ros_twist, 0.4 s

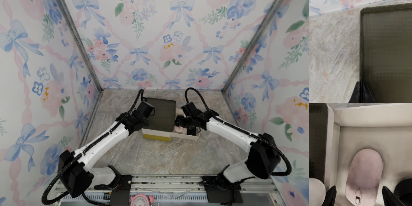R 314 -95 134, 42 24 -88, -4 -96 -28, 69. L 309 151 223, 69 -1 -72, -14 -98 -11, 5. Camera -112 85 859, 64 -1 -77, 0 -100 1

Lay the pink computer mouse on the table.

right_twist: {linear: {x: 0.003, y: 0.004, z: -0.024}, angular: {x: 0.00, y: -0.01, z: 0.00}}
right_gripper: {position: 0.069}
left_twist: {linear: {x: 0.000, y: 0.000, z: 0.000}, angular: {x: 0.00, y: 0.00, z: 0.00}}
left_gripper: {position: 0.000}
